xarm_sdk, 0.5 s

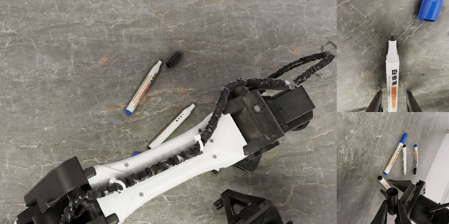R 177 -104 101, 54 49 -68, 50 46 73, 14. L 270 -99 19, 0 -1 -100, -33 -94 0, 32. Camera 163 -5 751, 22 2 -98, 11 -99 0
right.set_servo_cartesian([176.9, -103.7, 101.5, 133.0, 0.2, 132.6])
right.set_gripper_position(126)
left.set_servo_cartesian([270.0, -99.1, 19.5, 179.7, -0.3, -19.4])
left.set_gripper_position(298)

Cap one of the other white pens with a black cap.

right.set_servo_cartesian([176.8, -103.5, 101.5, 133.0, 0.2, 132.7])
right.set_gripper_position(0)
left.set_servo_cartesian([271.2, -98.6, 13.6, 180.1, -0.4, -19.3])
left.set_gripper_position(303)
